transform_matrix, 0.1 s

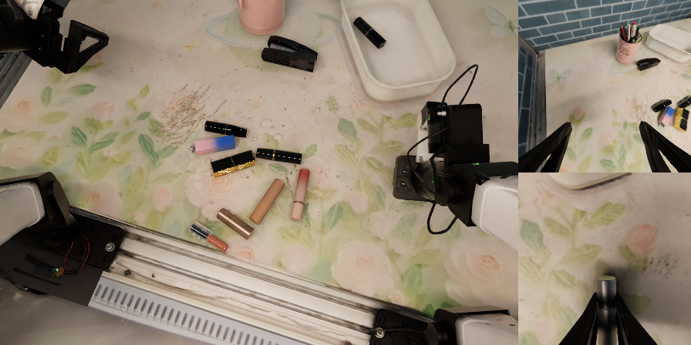R 259 -221 20, 44 9 -89, 21 -98 1, 22. L 268 336 187, 73 -27 -63, -34 -94 1, 92. Camera -94 -62 694, 39 12 -91, 30 -96 0
right matrix: 0.873 0.211 0.439 0.259 0.191 -0.978 0.088 -0.221 0.448 0.007 -0.894 0.020; gripper: 0.022
left matrix: 0.596 -0.343 0.726 0.268 -0.207 -0.939 -0.274 0.336 0.776 0.012 -0.631 0.187; gripper: 0.092

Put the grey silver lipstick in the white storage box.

right matrix: 0.860 0.235 0.453 0.283 0.228 -0.971 0.069 -0.214 0.456 0.044 -0.889 0.098; gripper: 0.000
left matrix: 0.597 -0.343 0.725 0.268 -0.207 -0.939 -0.274 0.336 0.775 0.014 -0.631 0.187
